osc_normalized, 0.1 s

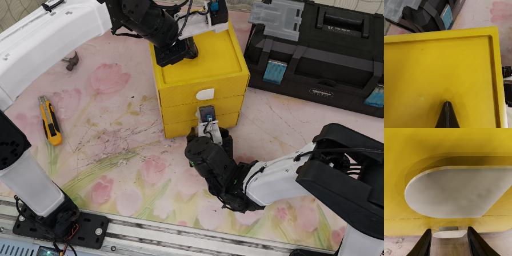R 266 26 42, 85 30 -44, 34 -94 1, 48. L 333 68 238, 30 -48 -83, -93 -34 -15, 0. Camera -107 0 744, 47 7 -88, 16 -99 1

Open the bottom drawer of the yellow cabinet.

[0.000, 0.004, 0.006, -0.004, -0.010, 0.014, -0.17, -0.006, 0.004, -0.032, 0.017, 0.014, 0.001, 1.00]
